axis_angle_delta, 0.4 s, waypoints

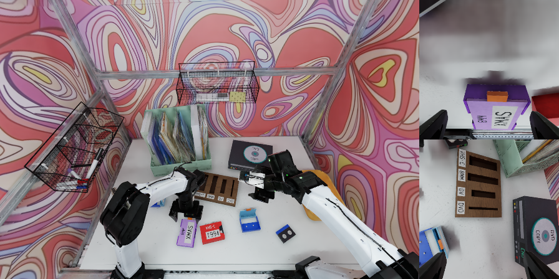R 290 -145 199, 44 45 -78, 90 -22 38, 82. L 210 132 43, -28 4 -96, -11 -99 -1, 89. Camera -89 3 843, 70 3 -71, 1 -100 -3

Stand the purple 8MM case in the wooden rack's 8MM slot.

right position: 0.0 0.0 0.0; rotation: -0.65 0.25 -0.72 0.1
left position: 0.4 -0.8 -2.4; rotation: -0.72 -0.70 0.00 1.4; gripper: 9.0
